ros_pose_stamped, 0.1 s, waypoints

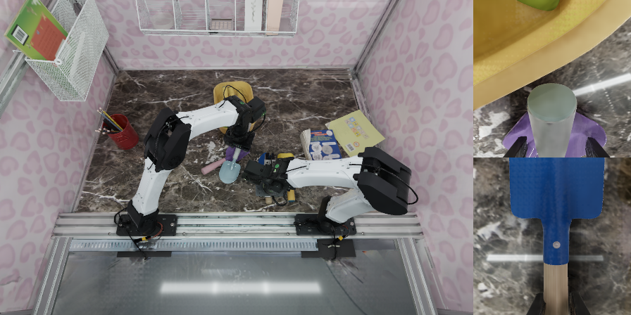R 123 -117 22, 23 1 -97, -1 -100 -1, 21. L 290 -16 37, 3 -2 -100, -35 -94 0, 46. Camera -185 -8 877, 46 0 -89, 0 -100 -1
right_pose: {position: {x: 0.1232, y: -0.1173, z: 0.0222}, orientation: {x: -0.993, y: 0.004, z: -0.118, w: 0.005}}
right_gripper: {position: 0.0208}
left_pose: {position: {x: 0.2897, y: -0.0163, z: 0.0369}, orientation: {x: 0.984, y: -0.180, z: 0.017, w: 0.006}}
left_gripper: {position: 0.0457}

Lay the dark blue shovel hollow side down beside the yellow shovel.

right_pose: {position: {x: 0.1232, y: -0.1168, z: 0.0219}, orientation: {x: -0.993, y: 0.006, z: -0.117, w: 0.008}}
right_gripper: {position: 0.0390}
left_pose: {position: {x: 0.2895, y: -0.0135, z: 0.0269}, orientation: {x: 0.983, y: -0.184, z: 0.007, w: 0.002}}
left_gripper: {position: 0.0462}
